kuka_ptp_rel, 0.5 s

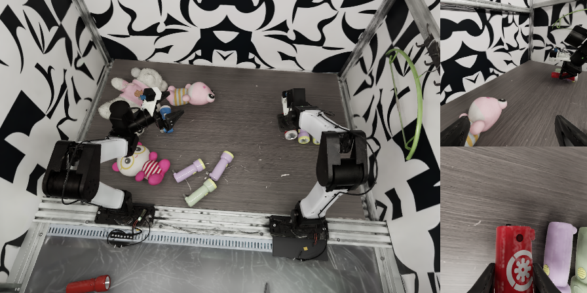R joints 8 97 60 -26 8 -7, 398 -276 64, 46 -8 -88, 17 -97 18, 36. L joints -3 82 27 55 47 3, 353 161 206, 64 -77 -2, -77 -64 -4, 87. Camera -186 -24 918, 47 1 -88, 7 -100 2

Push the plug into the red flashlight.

R: PTP_REL {A1 0.13, A2 3.91, A3 -4.19, A4 8.11, A5 0.10, A6 -0.11}
R: GRIP(18.0)
L: PTP_REL {A1 0.08, A2 0.45, A3 -0.23, A4 0.64, A5 0.50, A6 -0.11}
L: GRIP(87.2)
